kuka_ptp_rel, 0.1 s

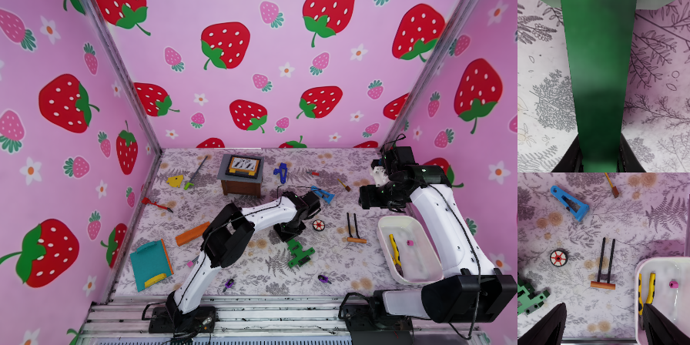R joints 0 78 83 -75 1 0, 291 -305 228, 34 0 -94, -1 -100 0, 74. L joints -54 130 102 -61 -4 -84, 271 -43 22, 6 3 -100, 51 -86 0, 28. Camera -122 61 885, 64 0 -77, -1 -100 -1

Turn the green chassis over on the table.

R: PTP_REL {A1 0.77, A2 -0.26, A3 -1.78, A4 3.81, A5 -1.63, A6 2.76}
R: GRIP(53.4)
L: PTP_REL {A1 0.67, A2 -3.65, A3 -3.22, A4 1.93, A5 1.65, A6 0.03}
L: GRIP(0.0)
